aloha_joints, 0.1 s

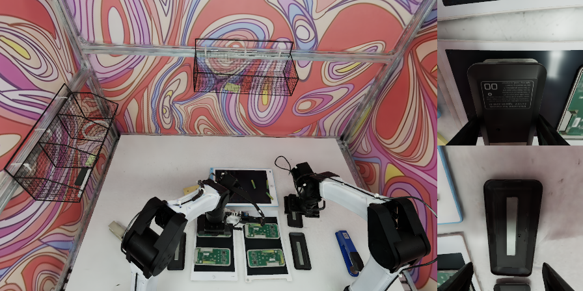R joints 16 103 65 -48 0 23, 318 -219 43, 8 2 -100, -15 -99 -3, 75. L joints -38 110 74 -52 0 56, 278 92 37, 2 -1 -100, -100 5 -2, 58. Camera -87 114 894, 66 -4 -75, -3 -100 3
[-0.663, 1.918, 1.293, -0.910, -0.005, 0.975, 0.64, 0.274, 1.791, 1.143, -0.839, -0.006, 0.407, 0.82]

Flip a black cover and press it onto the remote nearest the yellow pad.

[-0.663, 1.919, 1.272, -0.888, -0.008, 0.955, 0.20, 0.274, 1.791, 1.143, -0.839, -0.006, 0.407, 0.81]
